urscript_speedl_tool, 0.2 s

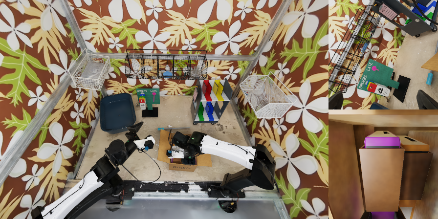R 130 780 263, -3 100 0, 8 0 100, 22. L -93 602 353, 54 9 83, 39 85 -35, 89. Camera 880, 1 77 63, 100 -1 0

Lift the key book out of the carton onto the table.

speedl(in_tool([-0.008, -0.004, -0.029, -0.01, -0.04, 0.00]), a=5) # right
rq_move(255) # right
speedl(in_tool([0.000, 0.000, 0.000, 0.00, 0.00, 0.00]), a=5) # left
rq_move(15) # left
